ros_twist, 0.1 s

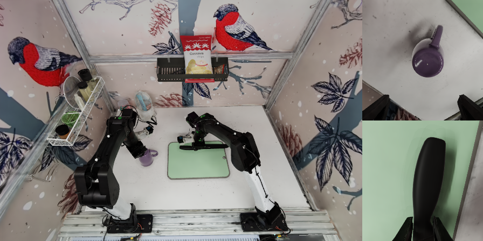R 381 -18 50, -3 13 -99, 100 5 -2, 24. L 307 295 168, 12 -1 -99, -76 -65 -9, 87. Camera -119 58 895, 64 1 -77, -1 -100 -2

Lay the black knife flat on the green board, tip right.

right_twist: {linear: {x: -0.007, y: 0.074, z: -0.015}, angular: {x: 0.04, y: 0.00, z: -0.02}}
right_gripper: {position: 0.000}
left_twist: {linear: {x: 0.000, y: 0.000, z: 0.000}, angular: {x: 0.00, y: 0.00, z: 0.00}}
left_gripper: {position: 0.089}
